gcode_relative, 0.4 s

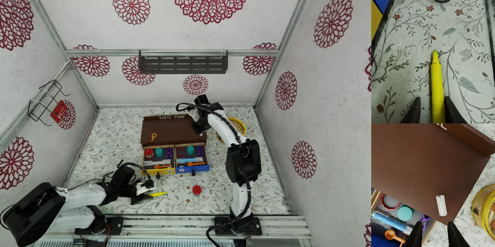R 424 -146 170, 33 16 -93, 56 -83 6, 31. L 139 98 15, 11 -70 -70, -99 -16 0, 30. Camera -139 -87 894, 64 1 -77, 0 -100 -1

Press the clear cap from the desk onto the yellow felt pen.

T1 G91 G1 X7.4 Y-6.6 Z-2.0 A-0.6 B1.9 C4.3 S30.5
T2 G91 G1 X0.3 Y0.2 Z-0.1 A0.1 B0.0 C-0.1 S29.9
